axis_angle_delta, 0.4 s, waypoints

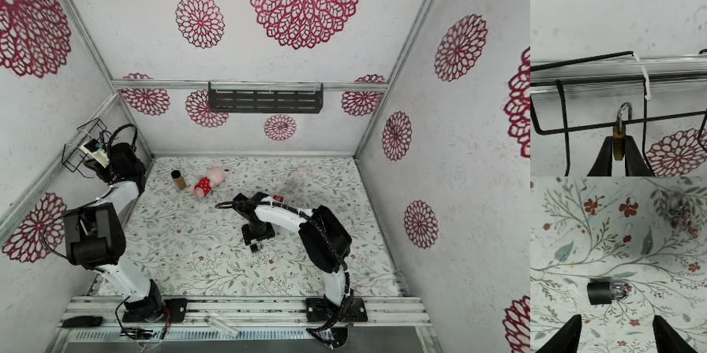R 233 -40 63, -1 -1 -100, 29 -96 1, 65. L 405 556 307, 17 99 -1, 99 -17 -1, 11. Camera -135 -57 878, 65 -1 -76, 0 -100 1

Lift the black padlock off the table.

right position: 0.0 0.0 0.0; rotation: 0.70 0.68 0.22 0.4; gripper: 6.6
left position: 0.7 -1.6 -0.1; rotation: 0.25 0.00 -0.97 1.5; gripper: 0.0
